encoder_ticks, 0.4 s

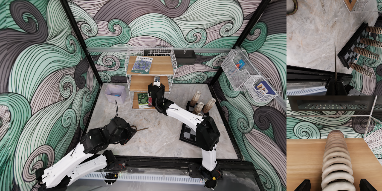R joints 46 117 96 5 45 11, 484 28 279, 98 1 -18, 1 -100 1, 65. L joints -48 42 56 -60 0 -91, 141 145 246, 47 -53 -71, 48 -53 70, 3. Camera -101 60 897, 61 7 -79, 8 -100 -2
2568,3379,3138,2106,2555,2171,65,1498,2522,2689,1360,2048,1016,3

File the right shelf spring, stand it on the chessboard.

2561,3382,3151,2104,2541,2159,66,1498,2522,2689,1360,2048,1016,0
